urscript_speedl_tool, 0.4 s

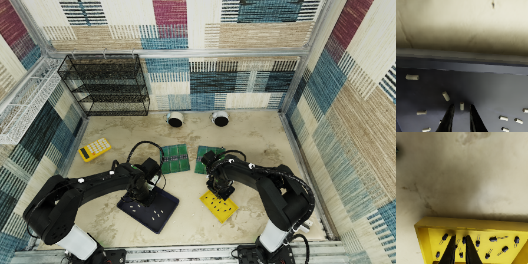R 83 861 358, -1 100 -1, 71 0 -71, 12. L -223 866 331, 1 100 0, 89 -1 -45, 19. Camera 884, 0 77 63, 100 1 0

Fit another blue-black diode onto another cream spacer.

speedl(in_tool([0.000, 0.001, 0.001, -0.02, 0.00, 0.00]), a=5) # right
rq_move(225) # right
speedl(in_tool([-0.002, 0.001, 0.001, 0.00, 0.00, 0.00]), a=5) # left
rq_move(205) # left
